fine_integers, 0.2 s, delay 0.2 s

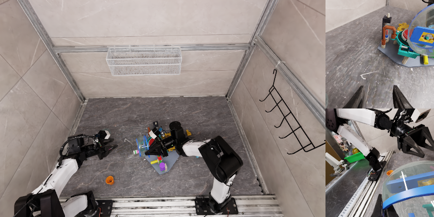R 214 27 169, -41 91 -5, 84 36 -40, 5. L 283 219 136, 54 -73 -43, -80 -59 0, 39. Camera -104 -50 896, 64 0 -77, -2 -100 -1
21353,2735,16888,-11609,-11717,-5651,451,28310,21950,13597,20677,-10400,12999,3920

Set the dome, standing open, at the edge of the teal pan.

22263,3012,16937,-11668,-11675,-5651,0,28298,21944,13585,20682,-10403,13003,3979
